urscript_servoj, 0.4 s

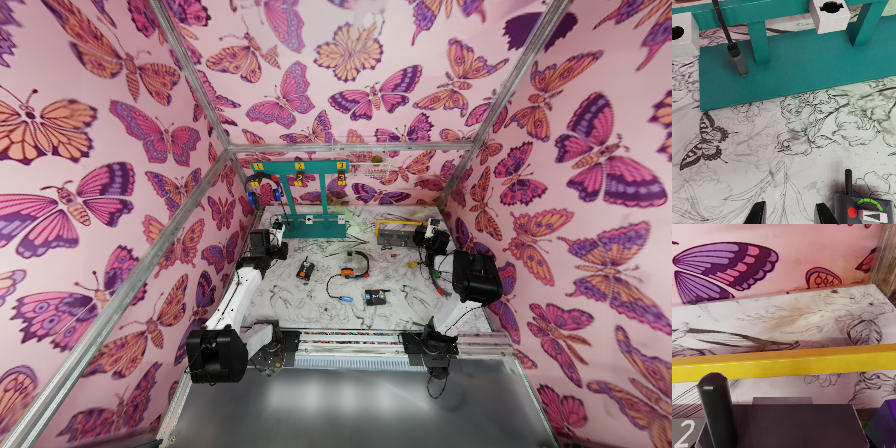R joints -11 106 42 43 -5 1, 475 -380 94, 94 -9 -34, -12 -99 -7, 64. L joints 2 65 47 -25 8 10, 339 290 176, 74 -13 -66, -18 -98 -1, 24. Camera -107 35 872, 63 3 -78, 2 -100 -2
servoj([-0.1902, 1.8470, 0.7372, 0.7520, -0.0898, 0.0223]) # right
rq_move(76) # right
servoj([0.0307, 1.1411, 0.8281, -0.4345, 0.1475, 0.1680]) # left
rq_move(187) # left

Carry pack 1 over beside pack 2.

servoj([-0.2073, 1.8589, 0.7607, 0.7315, -0.1054, 0.0169]) # right
rq_move(116) # right
servoj([-0.0882, 1.1450, 0.7839, -0.5388, 0.0822, 0.1029]) # left
rq_move(183) # left
